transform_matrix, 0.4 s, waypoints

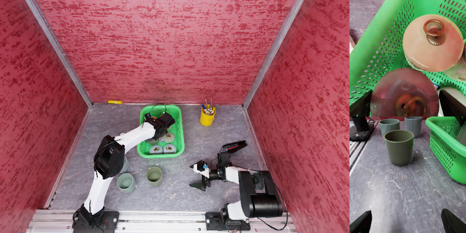R 196 -151 60, 7 91 -41, 100 -9 -2, 88. L 443 77 86, 49 29 -82, 51 -86 0, 88. Camera -96 -51 923, 62 0 -78, 1 -100 1
right matrix: 0.050 0.996 0.074 0.196 0.403 -0.088 0.911 -0.151 0.914 -0.015 -0.405 0.060; gripper: 0.088
left matrix: 0.705 0.513 0.490 0.443 0.423 -0.859 0.290 0.077 0.569 0.002 -0.822 0.086; gripper: 0.088

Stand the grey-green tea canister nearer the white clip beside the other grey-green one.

right matrix: 0.050 0.996 0.075 0.196 0.403 -0.088 0.911 -0.151 0.914 -0.015 -0.406 0.060; gripper: 0.089
left matrix: 0.716 0.505 0.481 0.441 0.407 -0.863 0.300 0.079 0.567 -0.018 -0.824 0.076
